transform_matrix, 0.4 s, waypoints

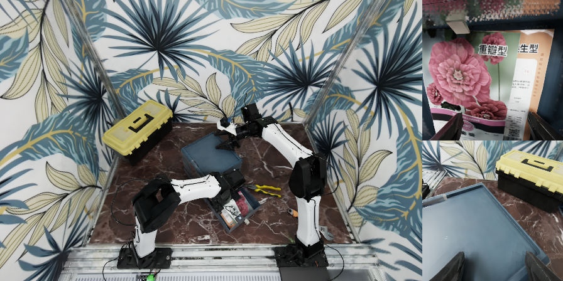R 417 18 236, -3 89 -45, 100 6 5, 71. L 202 -23 39, 5 -19 -98, -56 81 -19, 72. Camera -114 62 894, 63 -2 -78, -1 -100 1
right matrix: -0.068 0.997 -0.030 0.417 0.446 0.057 0.893 0.018 0.893 0.047 -0.448 0.236; gripper: 0.071
left matrix: -0.828 -0.559 0.050 0.202 -0.557 0.807 -0.195 -0.023 0.068 -0.189 -0.980 0.039; gripper: 0.072

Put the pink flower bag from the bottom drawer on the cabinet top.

right matrix: -0.021 0.999 -0.035 0.419 0.470 0.040 0.882 0.016 0.883 0.002 -0.470 0.221
left matrix: -0.825 -0.563 0.045 0.204 -0.561 0.807 -0.186 -0.026 0.069 -0.179 -0.982 0.026
